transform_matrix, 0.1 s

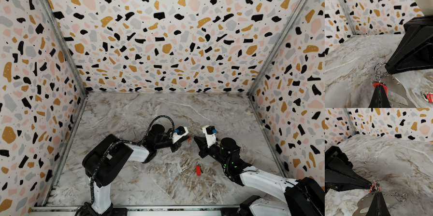R 308 -110 138, 75 59 -30, 57 -80 -18, 2. L 320 -67 127, 31 -93 -21, -95 -29 -13, 2. Camera -115 75 875, 64 -2 -77, -1 -100 2
right matrix: 0.349 0.567 0.747 0.308 0.036 -0.804 0.593 -0.110 0.937 -0.180 -0.301 0.138; gripper: 0.002
left matrix: -0.062 -0.949 0.309 0.320 -0.237 -0.287 -0.928 -0.067 0.970 -0.131 -0.207 0.127; gripper: 0.002

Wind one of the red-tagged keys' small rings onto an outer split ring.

right matrix: 0.345 0.556 0.756 0.309 0.031 -0.812 0.583 -0.113 0.938 -0.178 -0.297 0.138; gripper: 0.001
left matrix: -0.222 -0.924 0.312 0.323 -0.346 -0.225 -0.911 -0.068 0.912 -0.310 -0.270 0.127; gripper: 0.000
